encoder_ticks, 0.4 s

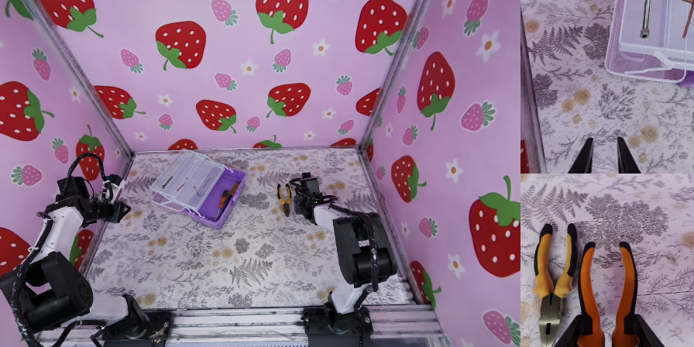R joints 11 96 47 -3 6 6, 401 -255 63, 63 -1 -77, 2 -100 2, 47. L joints 26 82 62 -42 22 35, 337 393 161, 55 -15 -82, -27 -96 0, 22. Camera -121 -100 900, 63 2 -78, -2 -100 -3
2168,3136,2584,2014,2116,2112,47,2341,2981,2756,1569,2301,2449,22

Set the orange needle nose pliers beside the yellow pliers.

2071,3188,2605,2103,2030,2028,3,2341,2981,2756,1569,2301,2449,23
